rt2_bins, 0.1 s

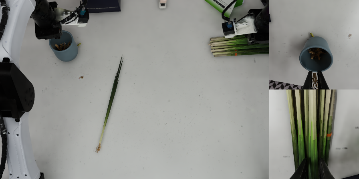R 504 -298 43, 6 10 -99, 99 12 8, 19. L 470 296 117, 8 0 -100, -98 -19 -7, 11. Camera 12 -1 876, 35 7 -93, 4 -100 -6

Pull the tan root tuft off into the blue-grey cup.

0 128 130 133 128 125 126 204 128 128 122 128 132 128 227
